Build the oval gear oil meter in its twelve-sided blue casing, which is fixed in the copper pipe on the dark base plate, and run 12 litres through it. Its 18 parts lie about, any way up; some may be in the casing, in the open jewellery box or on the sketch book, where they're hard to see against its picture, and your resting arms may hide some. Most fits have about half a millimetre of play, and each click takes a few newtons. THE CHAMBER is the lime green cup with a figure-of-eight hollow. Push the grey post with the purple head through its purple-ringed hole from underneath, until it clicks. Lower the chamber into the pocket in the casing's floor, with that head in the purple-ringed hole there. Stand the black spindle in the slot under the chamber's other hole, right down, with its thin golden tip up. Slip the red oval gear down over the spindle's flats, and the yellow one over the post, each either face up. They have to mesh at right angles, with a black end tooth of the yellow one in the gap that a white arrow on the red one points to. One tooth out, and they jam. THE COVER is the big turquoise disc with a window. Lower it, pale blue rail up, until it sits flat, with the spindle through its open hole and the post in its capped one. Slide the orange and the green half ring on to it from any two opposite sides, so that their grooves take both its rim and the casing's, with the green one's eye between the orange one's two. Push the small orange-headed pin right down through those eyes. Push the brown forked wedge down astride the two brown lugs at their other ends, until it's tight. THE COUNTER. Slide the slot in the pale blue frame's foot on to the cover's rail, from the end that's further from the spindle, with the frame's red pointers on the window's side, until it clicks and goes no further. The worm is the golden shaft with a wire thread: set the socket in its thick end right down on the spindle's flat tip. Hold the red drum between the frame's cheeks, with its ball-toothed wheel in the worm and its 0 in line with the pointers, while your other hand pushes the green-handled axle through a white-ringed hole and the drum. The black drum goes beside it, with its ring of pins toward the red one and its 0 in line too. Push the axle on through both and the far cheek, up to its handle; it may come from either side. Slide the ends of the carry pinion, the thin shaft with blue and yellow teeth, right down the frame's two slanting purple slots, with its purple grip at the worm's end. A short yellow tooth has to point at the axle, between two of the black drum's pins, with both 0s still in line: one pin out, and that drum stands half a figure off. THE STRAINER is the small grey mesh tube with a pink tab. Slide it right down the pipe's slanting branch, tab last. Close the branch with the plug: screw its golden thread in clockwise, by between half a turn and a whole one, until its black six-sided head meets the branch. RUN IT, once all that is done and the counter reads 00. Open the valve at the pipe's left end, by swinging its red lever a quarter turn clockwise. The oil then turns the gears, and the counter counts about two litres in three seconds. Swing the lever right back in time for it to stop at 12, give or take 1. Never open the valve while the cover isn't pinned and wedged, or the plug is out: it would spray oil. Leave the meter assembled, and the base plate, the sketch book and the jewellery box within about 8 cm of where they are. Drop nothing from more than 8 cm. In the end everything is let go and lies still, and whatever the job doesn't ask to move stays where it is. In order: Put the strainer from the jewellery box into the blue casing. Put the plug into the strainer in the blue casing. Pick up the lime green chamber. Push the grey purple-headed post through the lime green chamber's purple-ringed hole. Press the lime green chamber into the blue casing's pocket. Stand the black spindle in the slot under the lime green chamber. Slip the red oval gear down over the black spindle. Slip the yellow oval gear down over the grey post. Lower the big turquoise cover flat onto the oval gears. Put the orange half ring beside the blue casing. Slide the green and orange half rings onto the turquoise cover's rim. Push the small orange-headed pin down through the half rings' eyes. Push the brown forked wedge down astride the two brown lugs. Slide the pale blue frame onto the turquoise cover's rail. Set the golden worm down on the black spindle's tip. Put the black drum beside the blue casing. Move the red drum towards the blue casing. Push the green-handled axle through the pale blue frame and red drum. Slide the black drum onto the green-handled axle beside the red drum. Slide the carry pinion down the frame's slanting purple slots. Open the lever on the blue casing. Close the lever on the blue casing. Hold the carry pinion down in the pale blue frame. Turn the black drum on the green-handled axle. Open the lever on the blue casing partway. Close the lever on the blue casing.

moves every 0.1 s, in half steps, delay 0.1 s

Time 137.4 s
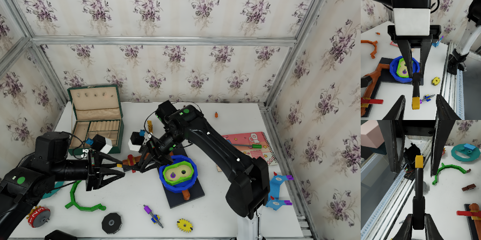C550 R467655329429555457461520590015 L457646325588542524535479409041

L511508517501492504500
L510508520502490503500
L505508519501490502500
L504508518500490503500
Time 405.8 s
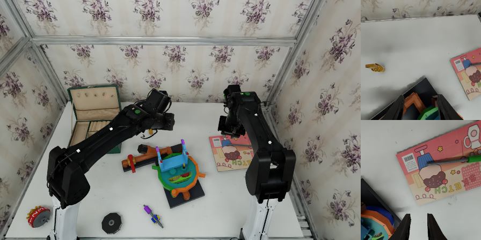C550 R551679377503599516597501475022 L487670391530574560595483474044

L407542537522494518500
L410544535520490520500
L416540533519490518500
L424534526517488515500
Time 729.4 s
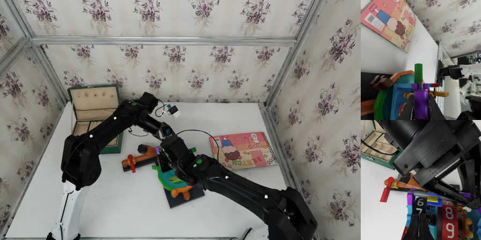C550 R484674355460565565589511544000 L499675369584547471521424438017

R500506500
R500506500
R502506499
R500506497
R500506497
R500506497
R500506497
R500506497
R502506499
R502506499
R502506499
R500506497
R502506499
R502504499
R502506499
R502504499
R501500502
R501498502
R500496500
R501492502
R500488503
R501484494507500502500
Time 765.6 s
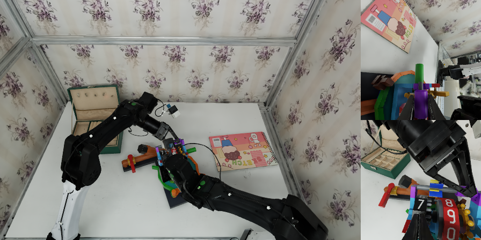C550 R485675352458545579589506545000 L499675369584547472521424438017

R502516503486502495500
R501516502485502494500
R501516502485502494500
R501518502485502494500
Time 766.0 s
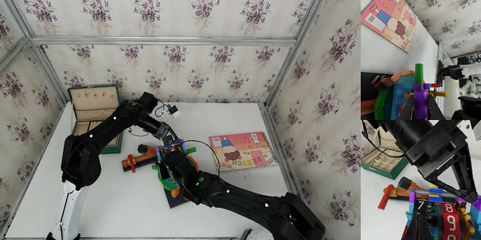C550 R484674354459547578590506544000 L499675369584547472521424438017

R503518500485500494500
R503518500485500494500
R502518499485500494500
R502518499485502494500
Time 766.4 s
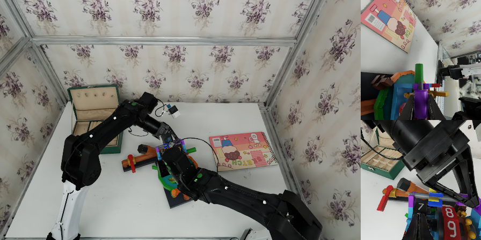C550 R484674356459549577590507543000 L499675369584547472521424438017

R502518499485502494500
R502518499485502494500
R502518499485500494500
R503518500485500494500
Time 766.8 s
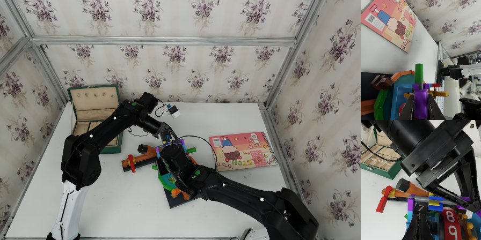C550 R483674357460552576590506543000 L499675369584547471521424438017

R503518500485500494500
R503518500485502494500
R503520500485502494500
R503514498485502494500
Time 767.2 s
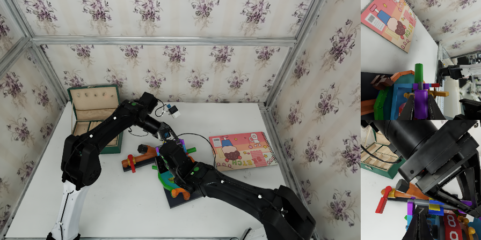C550 R483674358461554575590506543000 L499675369584547471521424438017

R505508493488502494500
R507508492489502496500
R507508492490502497500
R507506492490502497500
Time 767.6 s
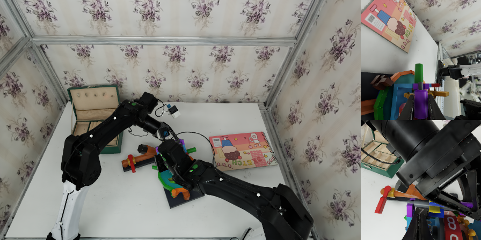C550 R482674359462556574590506542000 L499675369584547471521424438017

R507508492490502497500
R505508493492502496500
R505508493493502498500
R505506493493502498500
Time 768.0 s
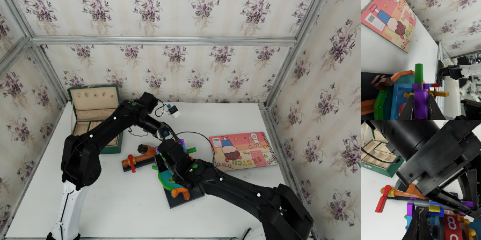C550 R482674358462557573590506542000 L499675369584547471521424438017

R505506496
R505506496
R503506498
R503506498
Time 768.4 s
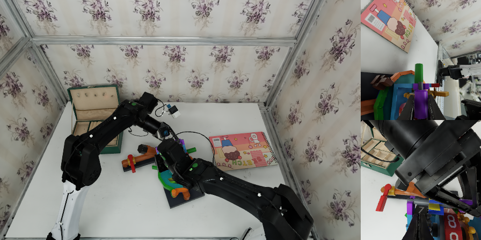C550 R483674358462558572591507541000 L499675369584547471521424438017

R503506498
R502504499
R502504499
hold
R501506502
R501508502
R501512504
R501514507
R501516507
R501518507
R501518507
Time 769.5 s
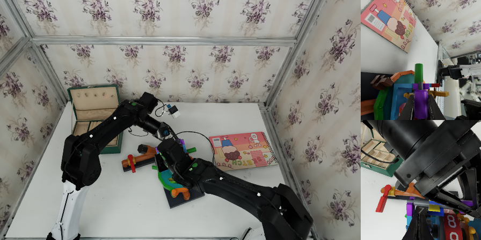C550 R483674359462558572591508541000 L499675369584547471521424438017

R501518507
R502514506
R502508503
R501508502
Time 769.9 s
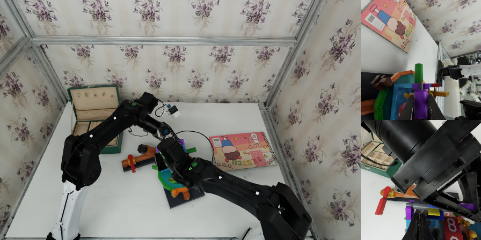C550 R482674360462557573591508541000 L499675369584547471521424438017

R501508502
R501508502
R501508502
R501508502
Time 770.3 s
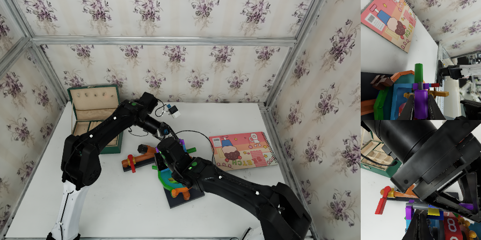C550 R482674360462558572591508541000 L499675369584547471521424438017

R501508502
R503508500
R503508500
R502508499
R502508499 L500500500497500500490
R503508500 L500500500493500498490
R503508500 L500500500489500496490
R502508499 L500502500486500495490
R502508499 L502502499486500495490
R502508499 L503504498488500497490
R502508499 L503506498490500497490
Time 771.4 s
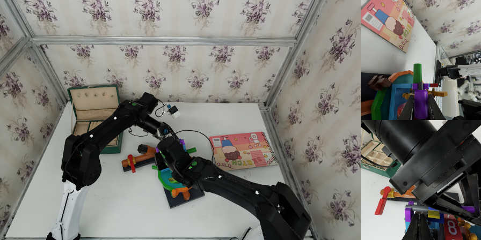C550 R482674360462558572591508541000 L499675368584545470520423440017

R502508499 L502508496490500497490
R502508499 L502510496492500499490
R502508499 L502510496492500499490
R503508498 L501512494492500499490
R503508498 L502514493492500499490
R503508498 L502512493492500499490
R503506498 L501510494493500498490
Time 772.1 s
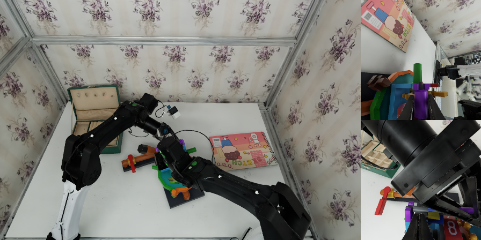C550 R482675360462558572591508541000 L499675368584544470520422441017

R503506498 L502506496
R502506499 L502506496
R502506499
R502506499
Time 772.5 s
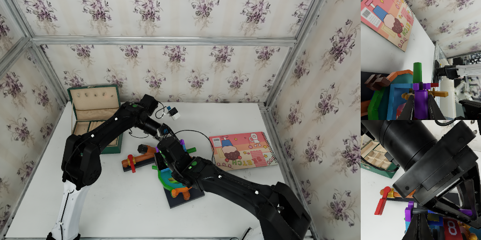C550 R482675360462558572591508541000 L500676368585543469519420443017

R502506499
R503506498
R503506498
R502506499
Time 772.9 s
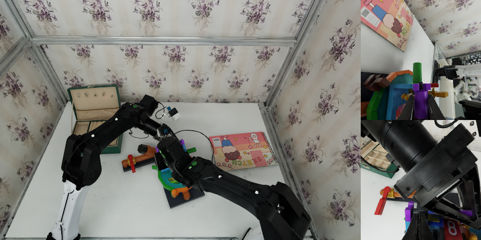C550 R482675360462558572591508541000 L500676368585542468519419444017

R503506498
R499500498
R496494498500500500500
R498492497
R499488496
R501482492
R503478488
R505472481
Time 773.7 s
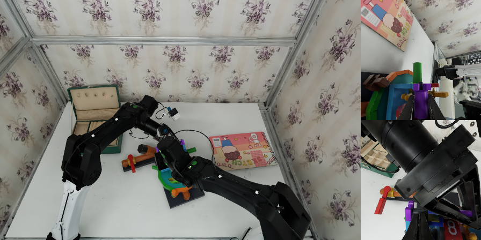C550 R482675360462559572591508541000 L500677367585542468519419444017

R510468474
R513464465
R512462457
R513466449505500506500 L500500503504500502490
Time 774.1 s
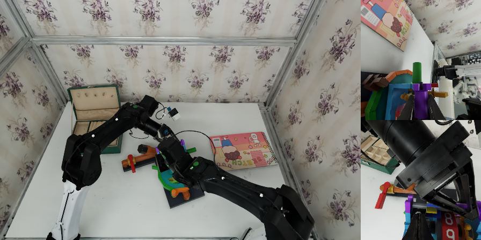C550 R484674357464561571591506542000 L500677367585542468519419445017

R513470449503502508500 L500500503507500502490
R521470453504500515500 L501502502510500503490
R531468455502498522500 L500502500512500503490
R532458457502496529500 L502502499511500504490
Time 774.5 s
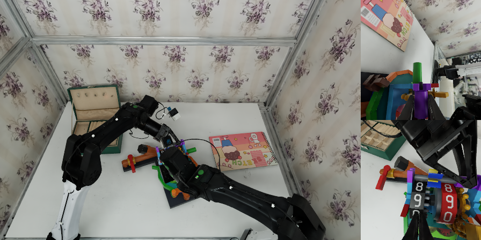C550 R489679347466567566590503543000 L500677367585542468519420444017

R525440460504492538500 L502504496510500503490
R505432481508494537500 L502504496507500502490
R499438483509494534500 L503504498507500502490
R495442484507494532500 L503504498
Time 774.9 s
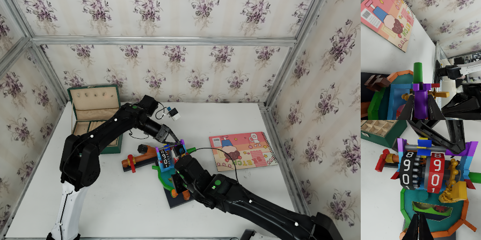C550 R497681339462570560588509546000 L500677367585543470519421441017

R501446482507494532500 L503504498
R494438492512496531500 L503504498
R490436497513496530500 L503504498
R487438500513496530500 L503504498
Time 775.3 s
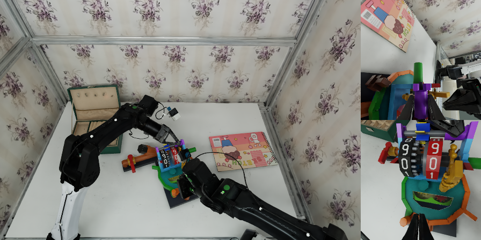C550 R500682334458571556587514548000 L500677367585544470520422440017

R490440500514498527500 L502504499
R490438500514498527500 L500504497
R488436501515496529500 L500504497
R488438501515498529500 L500504497
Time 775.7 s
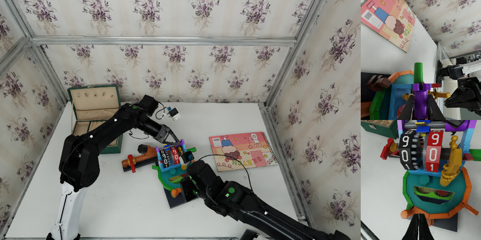C550 R502683331455572553586518548000 L500677367585545471520423440017

R488438501515496526500 L502504499
R482436506517498525500 L502504499
R480436513519498524500 L502504499
R480438516519500524500 L502504499
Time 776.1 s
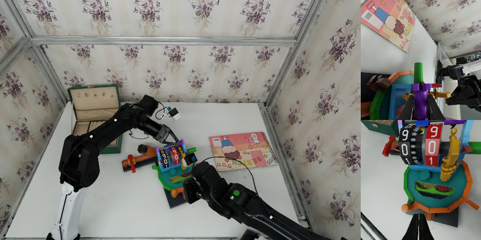C550 R504683329453572551585520549000 L500677367585545471520423440017

R480436516519500524500 L502504499
R478434517519500524500
R479434519521500524500
R479438519520500522500
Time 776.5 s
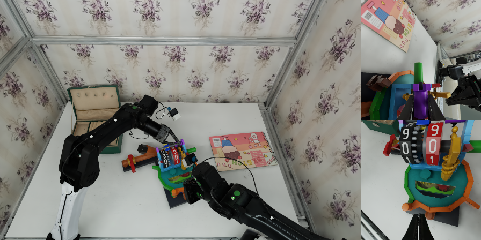C550 R504682329452571551584521549000 L500677367585545471520423440017

R479446519518502519500
R482462516513500513500
R485472514507502509500
R490480510505502506500
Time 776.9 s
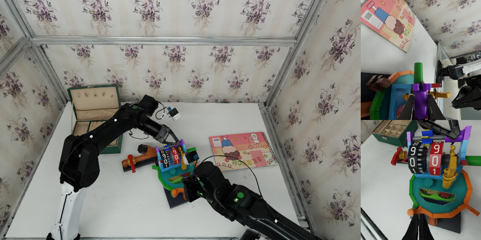C550 R502677330447565555583524551000 L500677367585545471520423439017

R494486505
R498494504
hold
hold
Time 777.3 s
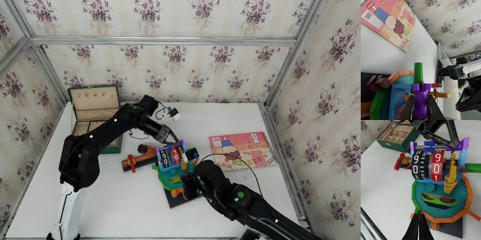C550 R501675332446562557582525551000 L500677367584545471520423439017

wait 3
L502500499
L501498502
L501498502500502500515
L501498502502502499515
L501498502499500498513
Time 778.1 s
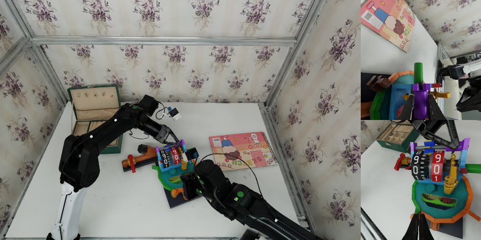C550 R501675332446562557582525551000 L500677367584546471520424439024

L496494508
L490494516
L488494514
L470484521
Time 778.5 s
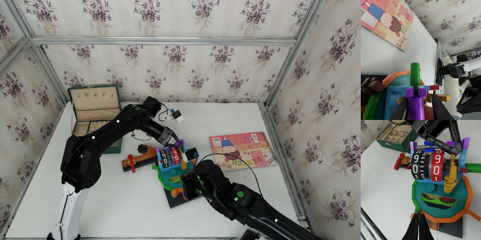C550 R501675332446562557582525551000 L502677365583546469519424438030

L456476525
L447466524
L445462518
L453448496497494505500
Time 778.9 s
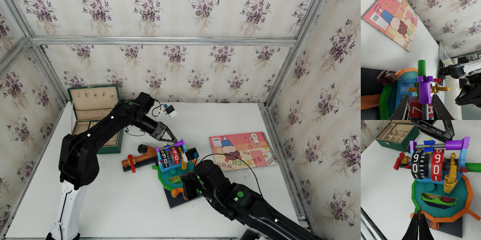C550 R501675331446563557582525551000 L495675371584547473522424438030

L461436477493486513500
L462426464493476523500
L455408459498468530500
L449410458500464533500
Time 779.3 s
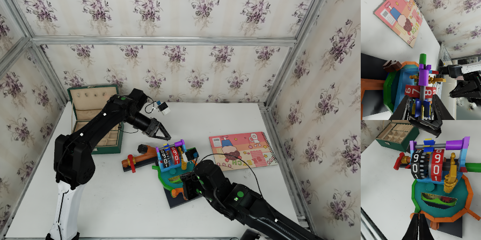C550 R501675331446563557582525551000 L489670370582552476532424444030

L448428460499460534500
L445466462494458538500
L442490464492456539500
L440506468494456541500
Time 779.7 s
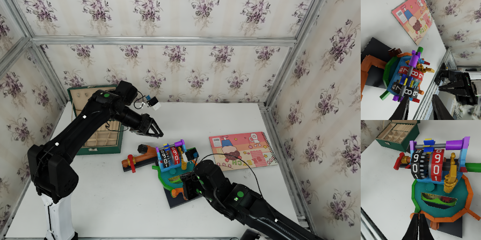C550 R501675331446563556582525551000 L481660365576565491553430452030

L441508467495456539500
L443512469500456538500
L441518470501456537500
L442526474501454537500
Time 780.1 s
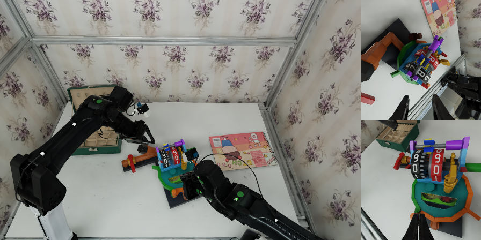C550 R501675331446563556582525551000 L472664359562579500575441469030

L442532482504454538500
L446538486506454536500
L447542488507454538500
L450544491508454537500
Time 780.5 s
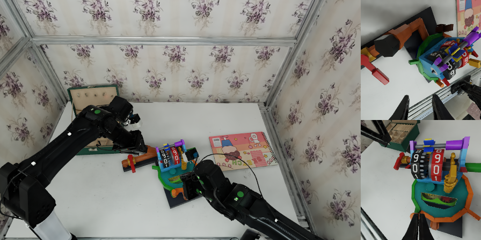C550 R501675331446563556582525551000 L464672354544590506590458486030

L452544494508454537500
L456544499510454535500
L461538502510456533500
L468522505511464524500
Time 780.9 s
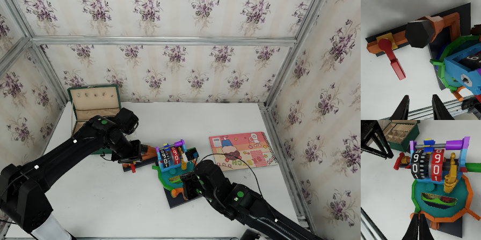C550 R501675331446563556582525551000 L458682351524597510597476504030

L473518508510468523500
L476518509509472521500
L479520506506474521500
L481526502503476520500
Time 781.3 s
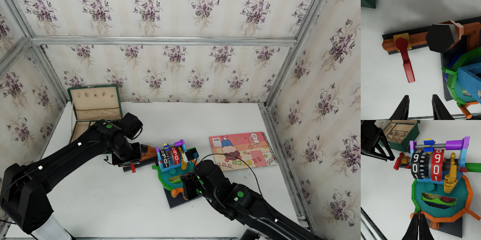C550 R501675331446563557582525551000 L456686351512598515597485517030

L483524501504482518500
L484520502504484518500
L486518501504484518500
L487520503504482518500
